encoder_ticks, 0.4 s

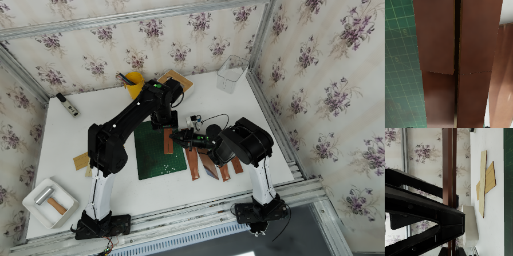R joints 30 122 37 83 -44 91, 312 22 116, 26 97 -2, -2 -1 -100, 4. L joints -37 130 123 -84 0 -37, 348 43 121, -1 1 -100, 0 -100 -1, 51. Camera -96 -36 877, 50 -3 -86, -9 -100 -1
2392,3438,2472,2995,1543,3086,4,1629,3528,3450,1093,2050,1631,51

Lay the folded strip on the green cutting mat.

2392,3438,2474,2995,1542,3088,0,1630,3531,3458,1088,2050,1632,37
